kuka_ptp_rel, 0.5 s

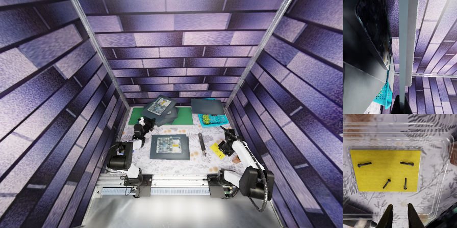R joints -9 69 43 -61 4 42, 183 -348 83, 6 -8 -100, -80 -60 0, 21. L joints -2 92 32 56 29 -89, 422 207 195, 85 -52 -5, 6 -1 100, 3. Camera -99 47 920, 63 1 -78, 0 -100 -2

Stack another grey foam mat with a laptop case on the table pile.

R: GRIP(21.7)
L: PTP_REL {A1 5.81, A2 -11.99, A3 1.33, A4 -23.04, A5 19.99, A6 7.33}
L: GRIP(0.0)
